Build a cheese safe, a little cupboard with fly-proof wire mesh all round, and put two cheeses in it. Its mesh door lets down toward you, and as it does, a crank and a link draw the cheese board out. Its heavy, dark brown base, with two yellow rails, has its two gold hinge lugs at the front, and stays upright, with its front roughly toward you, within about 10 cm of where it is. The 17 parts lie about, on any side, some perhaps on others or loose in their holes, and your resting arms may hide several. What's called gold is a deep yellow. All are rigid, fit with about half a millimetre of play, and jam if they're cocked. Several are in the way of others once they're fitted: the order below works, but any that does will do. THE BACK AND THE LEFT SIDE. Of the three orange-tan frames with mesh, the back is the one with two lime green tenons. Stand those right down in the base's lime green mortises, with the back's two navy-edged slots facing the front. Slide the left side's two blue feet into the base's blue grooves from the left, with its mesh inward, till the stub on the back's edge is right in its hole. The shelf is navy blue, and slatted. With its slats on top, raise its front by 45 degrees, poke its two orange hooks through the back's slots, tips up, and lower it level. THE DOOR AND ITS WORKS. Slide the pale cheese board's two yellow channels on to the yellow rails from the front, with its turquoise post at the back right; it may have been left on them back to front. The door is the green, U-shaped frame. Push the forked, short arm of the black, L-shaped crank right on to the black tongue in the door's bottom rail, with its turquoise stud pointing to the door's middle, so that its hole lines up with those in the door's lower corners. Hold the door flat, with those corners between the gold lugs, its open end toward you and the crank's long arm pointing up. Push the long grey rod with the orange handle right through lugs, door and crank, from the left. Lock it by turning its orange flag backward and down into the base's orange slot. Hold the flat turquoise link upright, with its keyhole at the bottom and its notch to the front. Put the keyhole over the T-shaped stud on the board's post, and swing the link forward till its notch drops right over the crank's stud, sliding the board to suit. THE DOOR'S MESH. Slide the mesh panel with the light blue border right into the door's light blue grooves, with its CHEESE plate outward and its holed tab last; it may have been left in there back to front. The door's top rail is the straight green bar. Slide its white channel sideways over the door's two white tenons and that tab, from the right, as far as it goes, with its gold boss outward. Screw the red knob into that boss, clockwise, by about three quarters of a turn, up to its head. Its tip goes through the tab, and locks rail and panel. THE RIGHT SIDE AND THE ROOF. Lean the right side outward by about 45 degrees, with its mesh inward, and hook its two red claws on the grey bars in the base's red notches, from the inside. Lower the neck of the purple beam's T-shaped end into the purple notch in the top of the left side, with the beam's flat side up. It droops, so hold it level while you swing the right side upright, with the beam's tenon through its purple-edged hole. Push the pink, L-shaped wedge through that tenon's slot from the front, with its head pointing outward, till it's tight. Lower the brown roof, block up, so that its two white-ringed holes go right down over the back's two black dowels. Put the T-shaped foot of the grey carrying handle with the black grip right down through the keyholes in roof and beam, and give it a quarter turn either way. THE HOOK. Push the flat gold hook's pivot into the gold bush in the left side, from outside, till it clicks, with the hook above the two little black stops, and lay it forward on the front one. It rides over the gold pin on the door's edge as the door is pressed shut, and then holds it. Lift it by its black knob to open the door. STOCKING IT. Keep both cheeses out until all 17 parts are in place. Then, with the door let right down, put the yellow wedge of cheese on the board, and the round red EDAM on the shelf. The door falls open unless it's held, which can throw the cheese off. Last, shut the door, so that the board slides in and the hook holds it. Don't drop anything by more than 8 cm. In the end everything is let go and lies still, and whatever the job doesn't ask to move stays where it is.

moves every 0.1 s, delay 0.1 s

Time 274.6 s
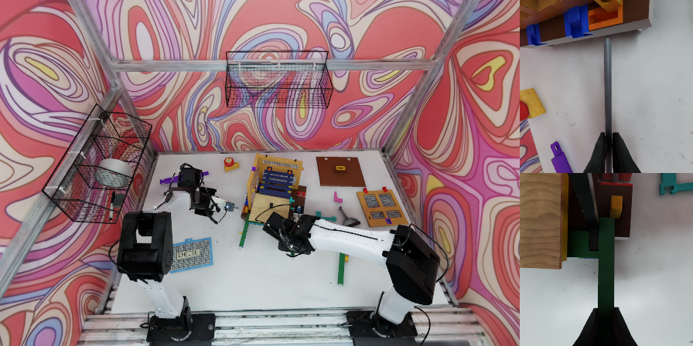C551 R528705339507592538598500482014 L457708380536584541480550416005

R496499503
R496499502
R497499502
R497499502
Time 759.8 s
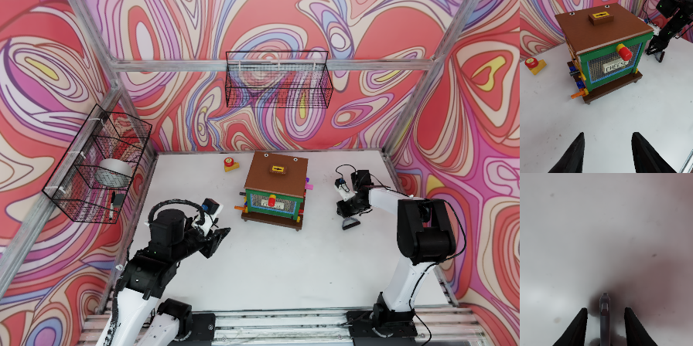C551 R582721380488595530594501535035 L472660333555551566577498437042

R500500499500499500466
R500500499500499500466
R500500500500499500486
R500500500500499500493
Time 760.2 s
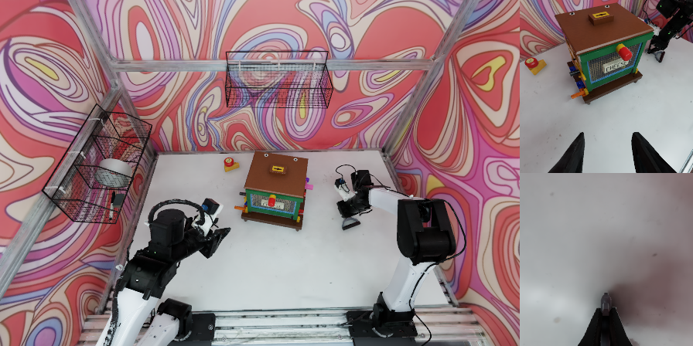C551 R582721380488595530594501535008 L472660333555551566577498437042

R500500500500499500493
R500500500500499500493
R500496500
R500492500
R500483500
R500474500
R500462500
R500451503
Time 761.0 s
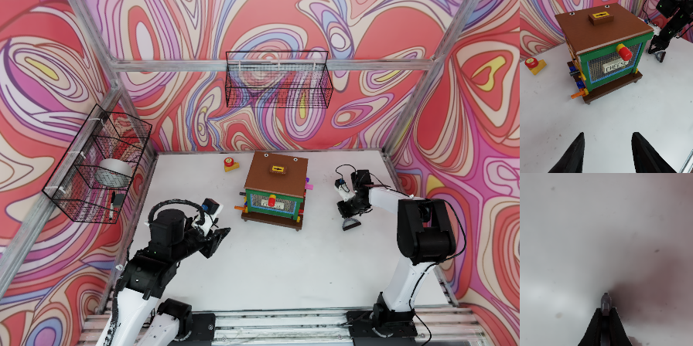C551 R582721379488595527594502535008 L472660333555551566577498437042

R500457504504500500493
R500469503503500500493
R500483499
R500487500
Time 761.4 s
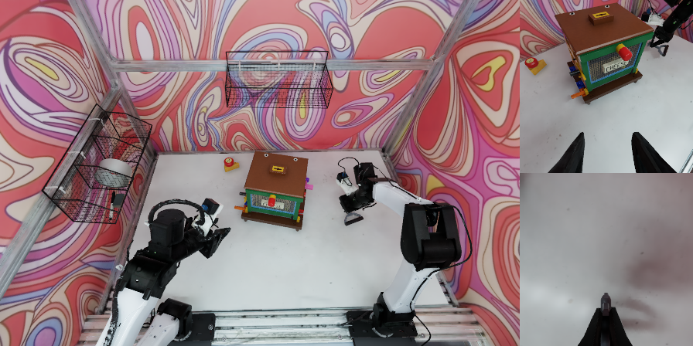C551 R582712379488595528594502535008 L472660333555551566577498437042

R500486503
R500486504
R500487505503500500493
R500489503
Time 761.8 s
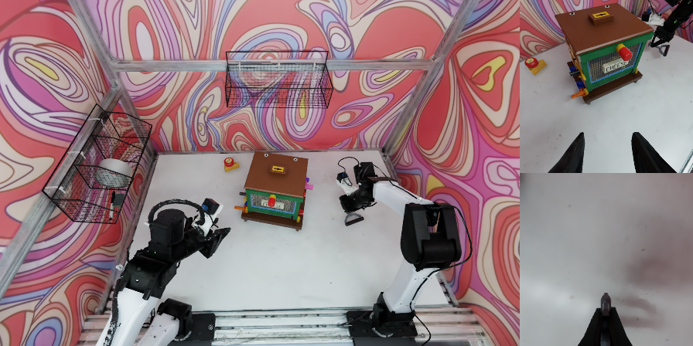C551 R582711379488595528594502535008 L472660333555551566577498437042

R500492502
R500496501
hold
hold
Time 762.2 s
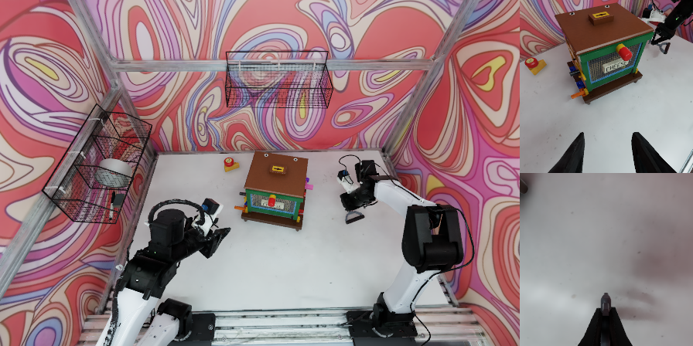C551 R582709380488595530594501535008 L472660333555551566577498437042

hold
R490497490497499505493 L506495501502505505508
R480492479494499510493 L512490502504509509508
R476490475493498512493 L513487502505509511505
R470489469491499516493 L514487502507511512500
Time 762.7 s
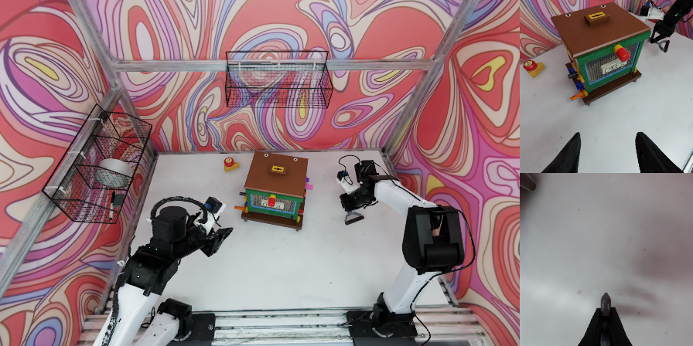C551 R580707378485595528593504536008 L475659334556552564574502433049

R467491464488499517493 L512490501508510514500
R470496464487500516493 L509493502507509513500
R468497460485500517493 L511494501508510514500
R467496457484500518493 L511495501508510515500
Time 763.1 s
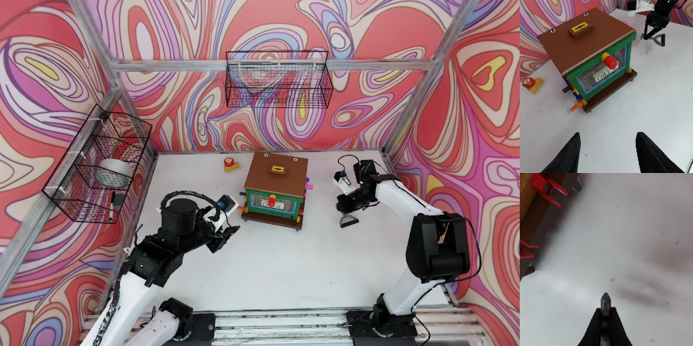C551 R571701370471593521591520538008 L480656335557555561565515425049

R470497461484501516493 L511495500508510513500
R468494460483501516493 L512495501508510514500
R467493459482501517493 L512496501509511514500
R470494461483501515493 L512496500508510513500
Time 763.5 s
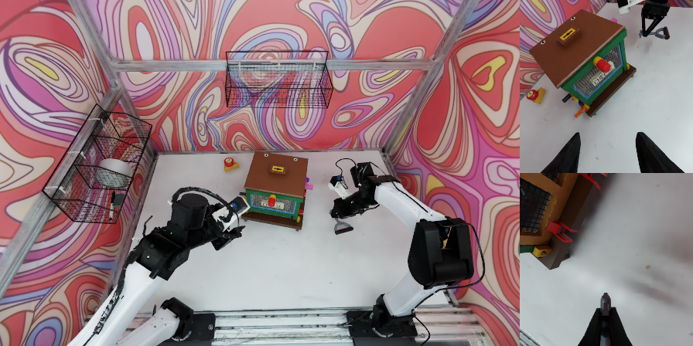C551 R564699362461591512587533535008 L484655335557558558554526420049

R469493459482501516493 L512496500509510513500
R468492458481502516493 L513496499510511514500
R472494461481502514493 L512496499509510512500
R470492460480502514493 L513498499509511512500
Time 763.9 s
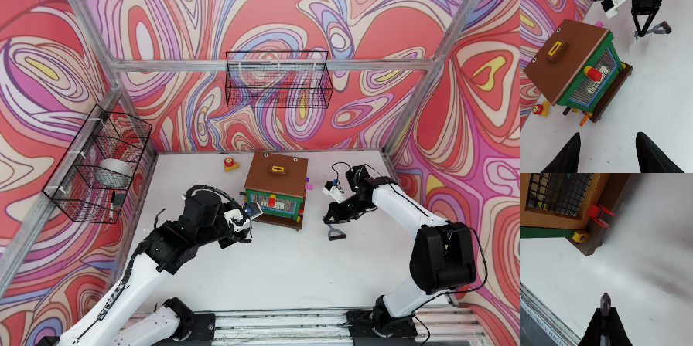C551 R554695352449586500582549531008 L490655335557561555538539416049

R469491459479502515493 L514499498510511513500
R472492462480502513493 L513498498509510512500
R472490461479502513493 L514498498510511512500
R471489460478503513493 L515498498510511513500
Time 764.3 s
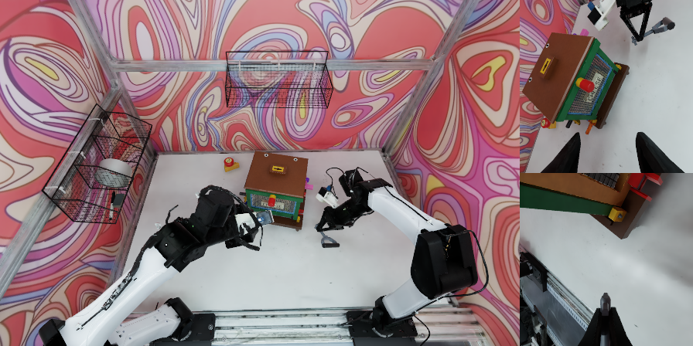C551 R546692343440580489576560523008 L495655334556563553523549416049

R474490463479502512493 L514498498509510511500
R473489461478502512493 L515499497510511512500
R471487461476503512493 L515500496511511512500
R475489465478503510493 L514499496510510511500
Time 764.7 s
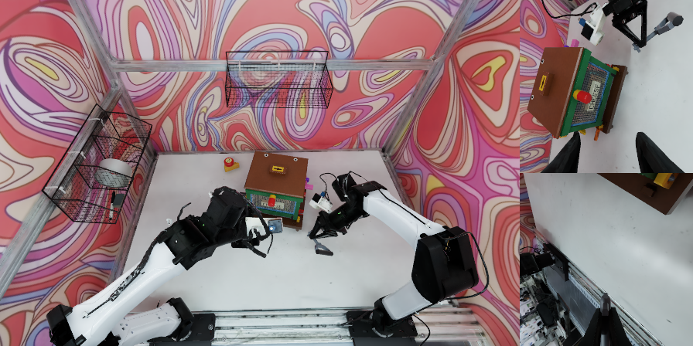C551 R539689336434573479571569515008 L500656333556565551509557418049

R484492474483503508493 L517499496511511511500
R493496485487503505493 L519499496512513512500
R497499489490503504493 L524500493514515514500
R498500491491502503493 L525501492515516514500
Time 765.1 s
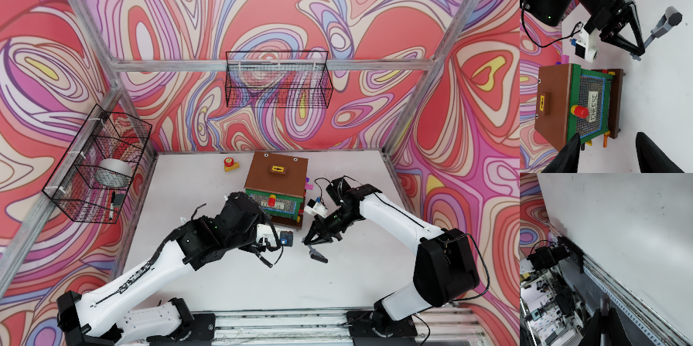C551 R535686330431567473568573507008 L506657330555568549491564423049

R498501491492501503493 L525502491516516514500
R499501491493501502493 L525502491516516513500
R499502493494501502493 L525502490516516513500
R500501495495501501493 L526503489517516513500
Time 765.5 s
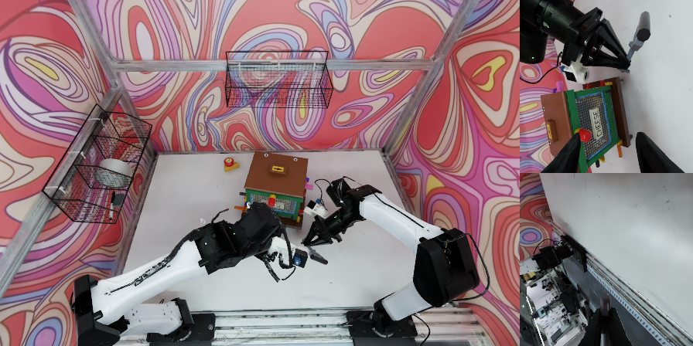C551 R534686328429564470566575503008 L516661325554570547464569438049

R500501498 L526504487517517512500
L525505487517517512500
L525506486517516512500
R500502500 L525507485517516512500
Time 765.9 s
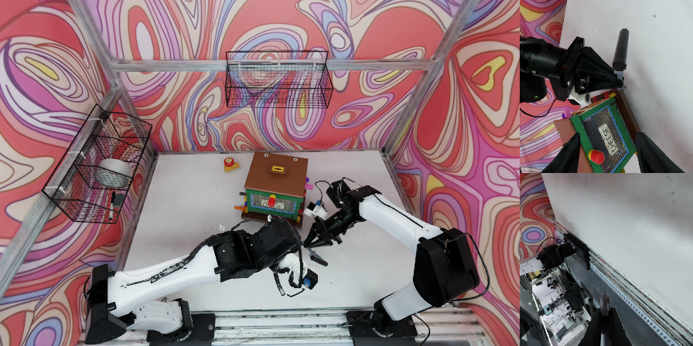C551 R534686328428563469565576501008 L524664319554570547445571456049

R500502500 L524508483517516511500
R500502500 L521506485516514509500
R501502501 L517504489514511507500
R501502501 L513506492511508506500
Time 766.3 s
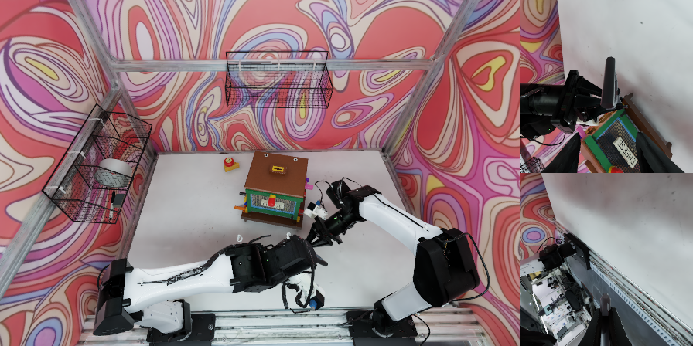C551 R534686328428563469565576501008 L531667313555569547432569477049

L510508494509506506500
L508509494508505505500
L506509495507504505500
L505510495506504504500
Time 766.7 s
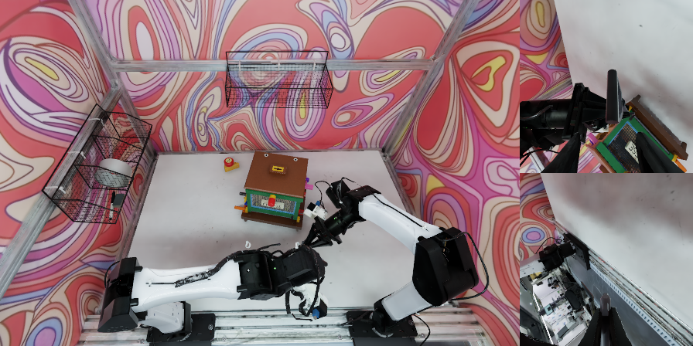C551 R534686328428562469566575500008 L534668310555568548428568486049

L503511496505503505500
L503513495505503505500
L503512495505503505500
L501511497504502504500
